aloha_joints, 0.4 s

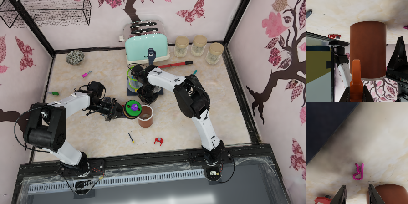R joints 40 128 100 -62 -10 85, 315 -18 36, -11 14 -98, -73 -69 -1, 33. L joints -14 97 50 -39 66 -95, 219 81 112, -22 -88 -42, 97 -24 0, 14. Camera -133 -28 915, 45 -3 -89, -8 -100 -1
[-0.252, 1.689, 0.873, -0.685, 1.155, -1.656, 0.15, 0.704, 2.239, 1.737, -1.077, -0.176, 1.486, 0.35]

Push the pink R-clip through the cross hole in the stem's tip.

[-0.252, 1.689, 0.873, -0.685, 1.155, -1.656, 0.00, 0.709, 2.256, 1.681, -0.999, -0.180, 1.487, 0.34]
